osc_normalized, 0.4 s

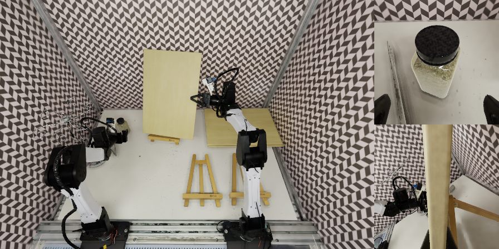R 549 -80 285, 20 98 -3, 80 -18 -57, 9. L 490 351 88, 90 -4 -43, -5 -100 0, 90. Camera -110 -59 881, 63 1 -78, 0 -100 -1

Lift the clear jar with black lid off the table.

[0.033, 0.021, -0.043, 0.005, -0.011, 0.017, 1.00, 0.003, 0.002, 0.008, -0.007, -0.005, 0.007, -0.93]
